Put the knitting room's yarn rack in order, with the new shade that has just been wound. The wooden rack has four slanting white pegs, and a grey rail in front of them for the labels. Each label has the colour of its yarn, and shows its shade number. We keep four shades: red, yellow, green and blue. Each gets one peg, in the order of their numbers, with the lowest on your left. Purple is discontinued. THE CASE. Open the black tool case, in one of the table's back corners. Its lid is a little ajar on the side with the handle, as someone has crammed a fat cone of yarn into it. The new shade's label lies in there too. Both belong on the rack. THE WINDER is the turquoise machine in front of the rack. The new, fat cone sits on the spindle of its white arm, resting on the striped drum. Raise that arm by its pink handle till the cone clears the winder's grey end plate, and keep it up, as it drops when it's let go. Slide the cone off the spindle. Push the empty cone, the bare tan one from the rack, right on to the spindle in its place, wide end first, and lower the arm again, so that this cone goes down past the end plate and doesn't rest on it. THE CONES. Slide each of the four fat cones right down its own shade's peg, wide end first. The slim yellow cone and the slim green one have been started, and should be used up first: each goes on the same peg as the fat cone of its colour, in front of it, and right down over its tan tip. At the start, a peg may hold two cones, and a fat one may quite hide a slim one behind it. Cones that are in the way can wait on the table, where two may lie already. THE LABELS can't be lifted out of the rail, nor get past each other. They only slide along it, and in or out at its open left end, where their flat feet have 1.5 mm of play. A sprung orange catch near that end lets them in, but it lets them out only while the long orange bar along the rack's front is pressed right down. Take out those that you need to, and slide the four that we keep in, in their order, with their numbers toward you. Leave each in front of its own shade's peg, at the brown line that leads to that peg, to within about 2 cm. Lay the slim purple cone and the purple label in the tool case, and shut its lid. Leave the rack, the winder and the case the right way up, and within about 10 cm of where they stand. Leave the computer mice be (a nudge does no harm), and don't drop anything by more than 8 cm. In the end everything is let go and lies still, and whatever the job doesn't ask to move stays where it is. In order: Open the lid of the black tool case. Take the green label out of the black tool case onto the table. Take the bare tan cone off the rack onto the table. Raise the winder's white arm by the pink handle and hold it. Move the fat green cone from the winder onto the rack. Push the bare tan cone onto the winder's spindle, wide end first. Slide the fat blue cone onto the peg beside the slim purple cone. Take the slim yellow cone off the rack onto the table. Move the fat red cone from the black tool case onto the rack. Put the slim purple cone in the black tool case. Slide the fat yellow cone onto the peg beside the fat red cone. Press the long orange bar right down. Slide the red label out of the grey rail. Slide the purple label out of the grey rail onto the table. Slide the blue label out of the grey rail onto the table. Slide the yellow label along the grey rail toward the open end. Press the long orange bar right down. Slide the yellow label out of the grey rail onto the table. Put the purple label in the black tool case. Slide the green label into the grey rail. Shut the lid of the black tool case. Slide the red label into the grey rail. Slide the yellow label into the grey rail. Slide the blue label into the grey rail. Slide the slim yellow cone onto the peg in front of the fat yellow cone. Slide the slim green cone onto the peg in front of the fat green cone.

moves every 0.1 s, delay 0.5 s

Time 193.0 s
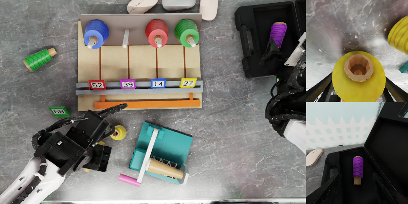C584 R603660313519534592598501480075 L459675233493599484597503477091

L502501504502501499460
R493500496501500501500 L501497502501501500490
R486498492501501502500 L499493499499500501490
R467492482502501504511 L499481498
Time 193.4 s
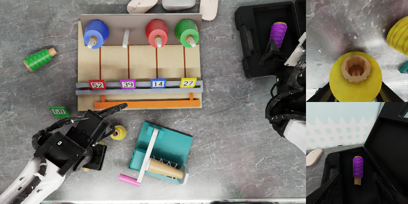C584 R603660313519534592598501480075 L459675233494599484597502477063

R448480476505500505511 L500470496498500500490
R434470471508499506506 L504457497496493493490
R432467470509499507500 L507450496493487486490
R434470468509500509500 L513447507490476474490
